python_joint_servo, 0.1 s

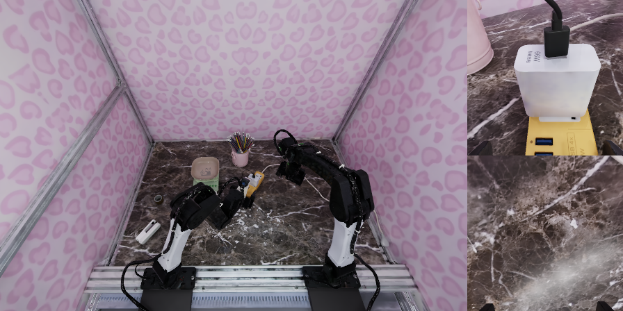R joints 17 113 91 -62 8 49, 388 -205 98, 14 -9 -99, -53 -85 0, 71. L joints -44 124 43 61 -11 -2, 375 -10 34, 80 -50 -34, -54 -84 -3, 79. Camera -119 50 885, 64 1 -77, -1 -100 -1
right.servo_j([0.299, 1.966, 1.587, -1.076, 0.138, 0.849])
right.gripper.move(0.071)
left.servo_j([-0.770, 2.165, 0.745, 1.072, -0.194, -0.033])
left.gripper.move(0.079)

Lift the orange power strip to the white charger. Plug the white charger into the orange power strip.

right.gripper.move(0.072)
left.servo_j([-0.791, 1.988, 0.679, 1.043, -0.214, -0.045])
left.gripper.move(0.080)
